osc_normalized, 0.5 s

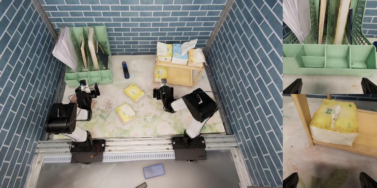R 374 -173 49, 86 5 -50, 8 -100 3, 92. L 368 324 118, 97 10 -21, 11 -99 2, 93. Camera -197 8 966, 50 -3 -86, -4 -100 2

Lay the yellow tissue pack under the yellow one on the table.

[0.089, -0.005, -0.018, -0.003, 0.002, 0.003, -1.00, 0.000, 0.000, 0.000, 0.000, 0.000, 0.000, -1.00]
